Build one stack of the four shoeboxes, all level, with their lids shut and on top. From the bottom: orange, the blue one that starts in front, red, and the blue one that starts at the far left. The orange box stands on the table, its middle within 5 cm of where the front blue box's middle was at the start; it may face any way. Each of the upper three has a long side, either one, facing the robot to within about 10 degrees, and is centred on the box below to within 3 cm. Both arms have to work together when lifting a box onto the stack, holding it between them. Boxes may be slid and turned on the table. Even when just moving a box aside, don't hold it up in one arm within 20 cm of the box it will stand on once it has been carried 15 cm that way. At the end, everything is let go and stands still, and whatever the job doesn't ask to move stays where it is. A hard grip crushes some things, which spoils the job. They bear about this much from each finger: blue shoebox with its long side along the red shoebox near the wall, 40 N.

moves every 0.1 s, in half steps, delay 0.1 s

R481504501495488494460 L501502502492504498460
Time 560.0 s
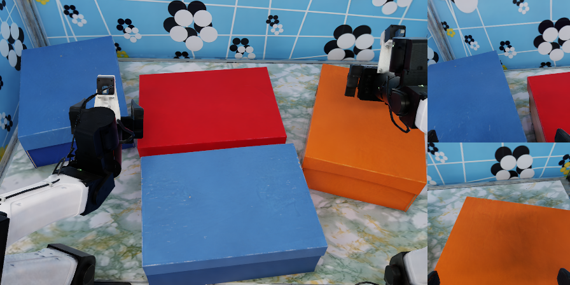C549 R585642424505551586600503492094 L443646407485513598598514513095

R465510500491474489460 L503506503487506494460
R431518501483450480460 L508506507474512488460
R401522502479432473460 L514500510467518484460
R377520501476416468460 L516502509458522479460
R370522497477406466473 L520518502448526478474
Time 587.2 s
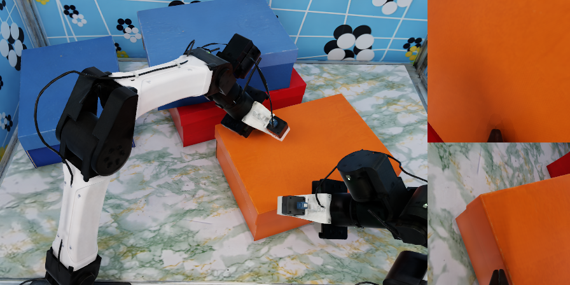C549 R534666352438567541503450587000 L526665403558581508443548434000

R406476479519480506500 L359596406452488544500
R405468482518484509500 L363594407452488544500
R406458487517488513500 L366594409452488544500
R412452493516492517500 L376594411454488543500
R423452494513496519500 L384594414456488543500
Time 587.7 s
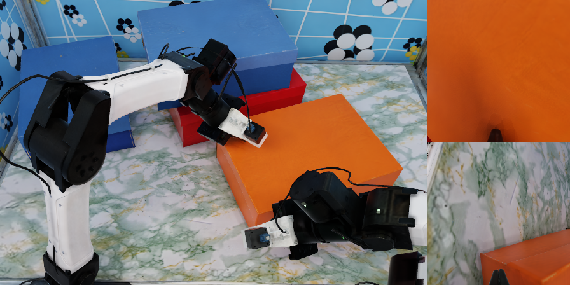C549 R519672344438572532481447583000 L514665397555583506444542428000

R430450496511498520500 L393592418456490543500
R435454495509498519500 L397592420456490543500
R445460494506498516500 L404590430458490542500
R455464489502498515500 L405588439462490539500
R467468486499496512500 L415584454468488538500
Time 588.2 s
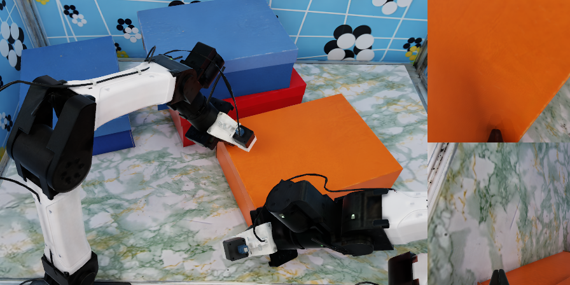C549 R510672341436571531477444580000 L508665394553585506446539426000

R473470484497496512500 L420580468473488536500
R480476482495494511500 L426576482480486534500
R484480477493492508500 L426572495486486533500
R486484471490490507500 L428564510493484531500
R489490466488488505500 L433558524500482529500
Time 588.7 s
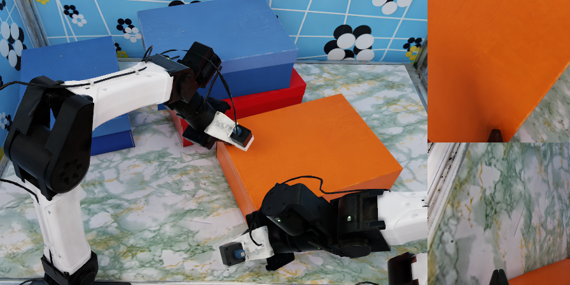C549 R509672339435571528474445580000 L506665394552585507447539425000

R493494460487488502500 L435554535502482528500
R496494457487488502500 L441550543503482524500
R496492465489492503500 L447550530500486523500
R496488478493496504500 L458548517496490520500
R496486486494498505500 L474542503494496515500
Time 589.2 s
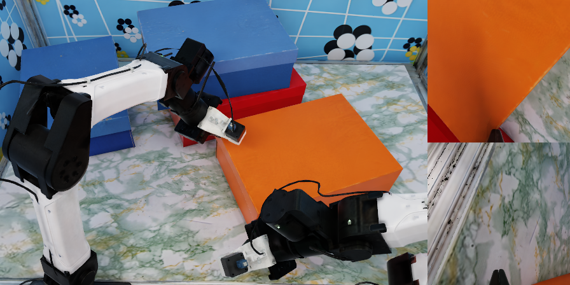C549 R509674334435573520468450581000 L501666401545588517450541424000

R495484490496498507500 L480540496491498510500
R493482490496498507500 L480538496491498510500
R492482491496498507500 L482538497491498510500
R493484494498500506500 L485534494491498508500
R495486496 L488522492493500504500
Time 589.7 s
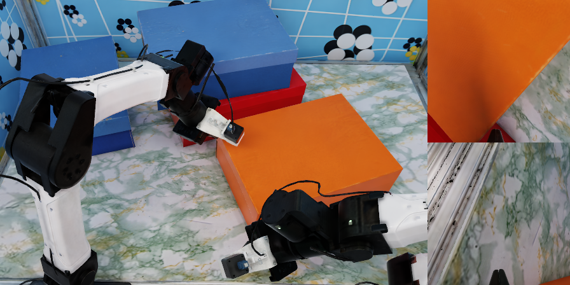C549 R509673333434573518468451581000 L499670402541590517450538422000

R494488498 L491512489
R496490501 L496506493
R495492503 L498504491
R497494503 L502500494
L502500494
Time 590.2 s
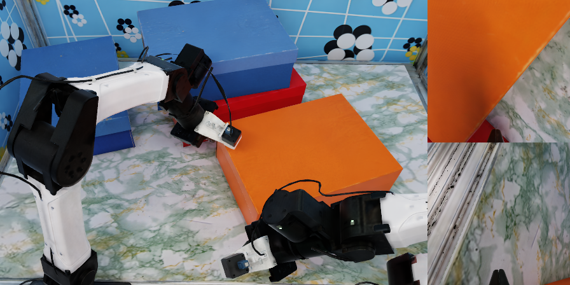C549 R508672332433573517468451582000 L497671402540590516449536422000

L503500497
L503498497
L503498497
hold
hold
hold
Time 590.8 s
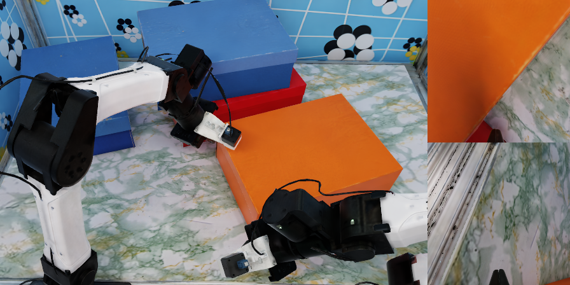C549 R508672332433572517469451582000 L497671401540590515449535421000

hold
R505498485 L496494513
R509496469500498500500 L492488527
R517488457498496499500 L488464532502498501500
R525484457498496499500 L488438534
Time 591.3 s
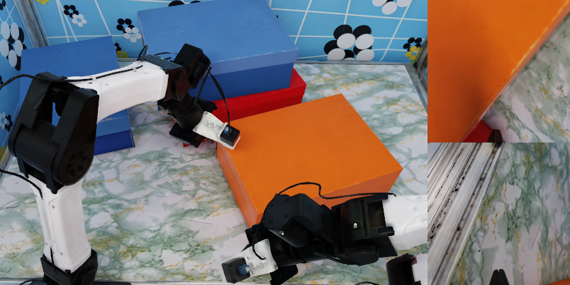C549 R508670329433572517467451580000 L496671402540591513449534421000

R522492473 L494442521
R516500488 L495464509
R508508500 L496486499
R506508502 L498490499
R502504501 L499488504
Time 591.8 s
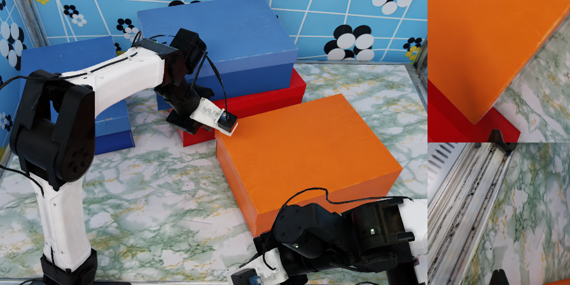C549 R511668324432572515466451580000 L495665405540591514449535421000

R502504501 L500488506
L502486509
L502488509
L502490507
L501496502
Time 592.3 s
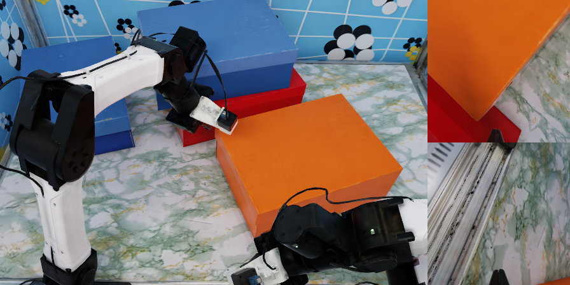C549 R511669325433572515466451581000 L495664406540590515450535421000

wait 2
R513490514498512501540 L502496501
R525478528496524501540 L502494501
R541464545491538503540 L500492500
R549454560488548505540 L501492498502500501500
R557458567484556504540 L499492496
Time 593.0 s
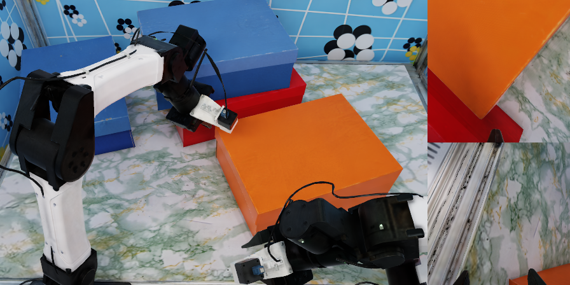C549 R514665328433572521476453585056 L495664406540590515450536421000

R563468569481558501525 L499490496502502501500
R566476565479560500508 L499488496
R568480566477560500500 L501484496504502499500
R569482564475562501500 L501484496
R568484566474562503500 L502482494505502497500
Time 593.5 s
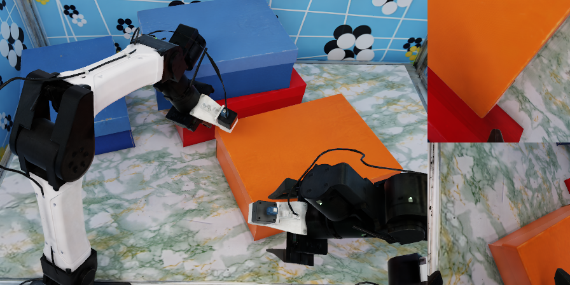C549 R524657342442573536511463592090 L495663406540590515449536422000

R569486564474564503500 L502480494507502498500
R569490562472564504500 L502478494507502498500
R569490562471566506500 L502480494507502498500
R569494564469566506500 L500482494507502498500
R569498562469568507500 L500484494505502497500
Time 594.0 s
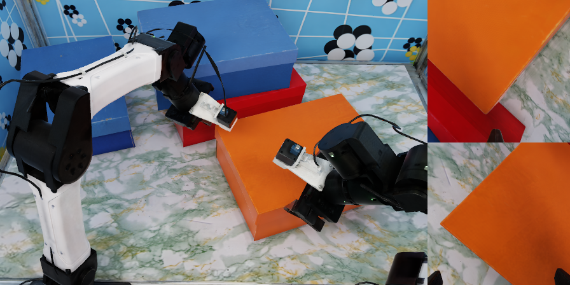C549 R538652358459576549554477581090 L495661406541590517449538422000

R569500562467570507500 L500482494507502498500
R573500565468572509500 L502484494
R574498568467574511500 L502484494
R579498571469578514500 L502484494505502497500
R581498572468580516500 L501482496505502497500
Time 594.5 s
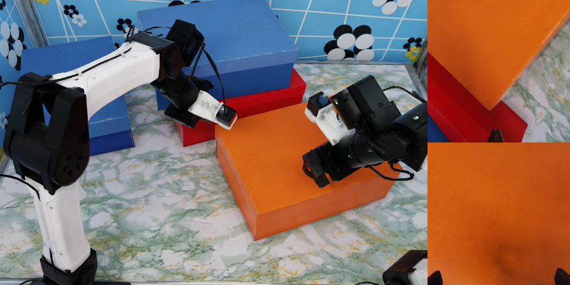C549 R553651375482585549588492547090 L495660406542589518449539423000

R586502577470584518500 L501478496506502495500
R589504580470586518500 L501476496506502495500
R594506586472590523500 L503474497506502495500
R595508588474592526500 L503474497507502496500
R592516583474594530500 L502472499508500494500
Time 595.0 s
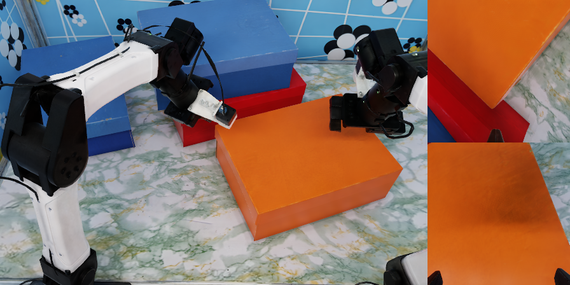C549 R575650398501593538598506483090 L495658406543588519449541424000

R587522580476594533500 L501472498508500494500
R572534567475592534500 L502472501508500494500
R560540557475592534500 L502476501506500493500
R539544538476580531500 L501480502506500495500
R524542524476568526500 L501480502506500495500
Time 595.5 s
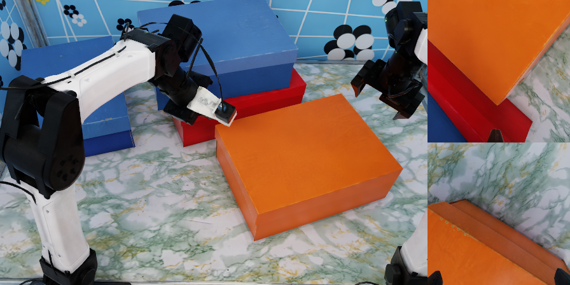C549 R590655415503596527574516434090 L496656405544587520449543425000

R510528503482544518500 L501480502506500495500
R505516491486526511500 L501480502506500495500
R503508482491512508500 L501480502506500495500
R504506487493506504500 L501480502507500496500
R504506487493504504500 L501482502507500496500
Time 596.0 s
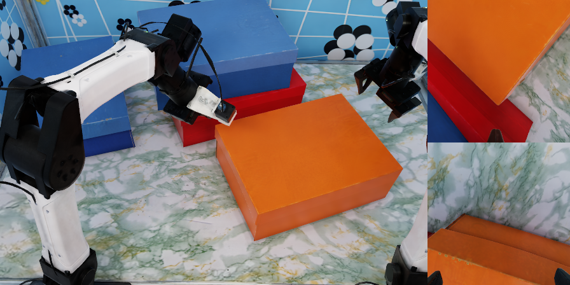C549 R592659418499598520555517418090 L496655405545587520450544425000

R505506489493502502500 L501484502505500497500
R505504491 L501492502
R502506494
R501506496
R500504500
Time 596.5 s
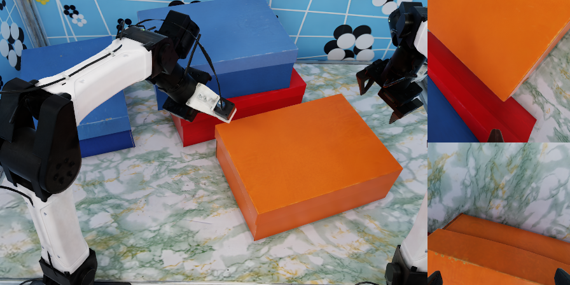C549 R592659417499598519554516417090 L496653405546586522450546426000

hold
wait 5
L499504502
L499504502
R509514511493512502500 L499504502
R516528523486524506500 L500504500
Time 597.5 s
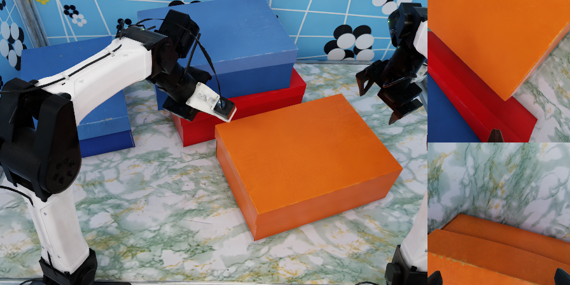C549 R592659417499598518553516417090 L496652406546586523450546427000

R507550525477532508500 L500506500
R493566517468536509500 L500506500
R473562498468530509500 L500506500
R463550491471526506500 L500504500
R451526475477516506500
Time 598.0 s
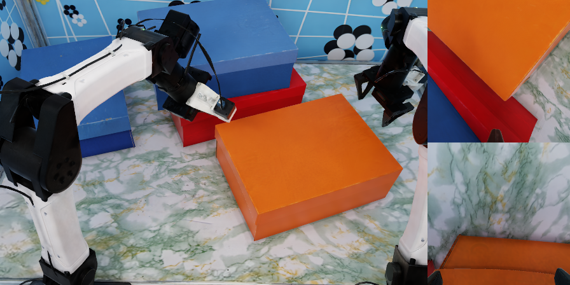C549 R594670423497600505538506408090 L496653406546586523450546427000

R443508469484510506500
R442500458488506507500
R446500449490506507500
R442496435491506508500
R430486427495504511500
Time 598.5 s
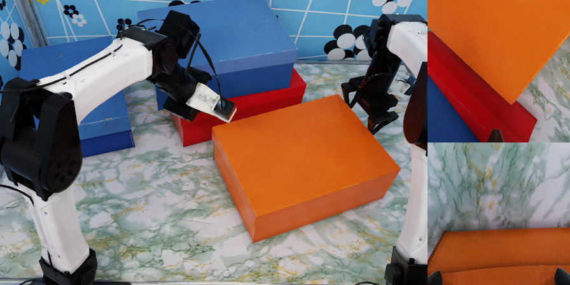C549 R587674418494600496534498406090 L496653406546586523450546426000

R416480423498504514500
R411482422498504514500
R411486420497506516500
R413488420497508516500
R416490417497512518500
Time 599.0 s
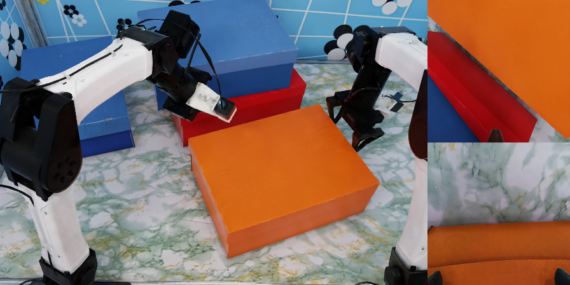C549 R573673405489599493533497406090 L496653406546586523450546427000

R416490417497514518500
R415490419497514518500
R414490418497514518500
R415492419497516518500
R418492417497518518500
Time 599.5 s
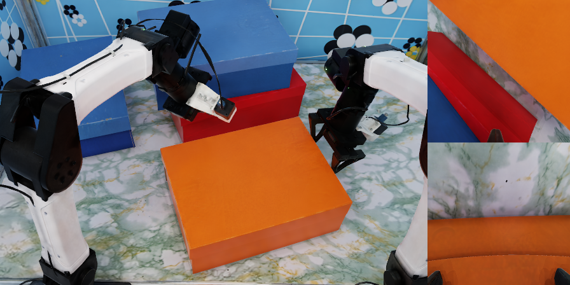C549 R559673390481598492529498404090 L496653406546586523450546427000

R428492427497518516500
R436492435497516516500
R445494446496516513500
R453496453497514512500
R467498463498512508500
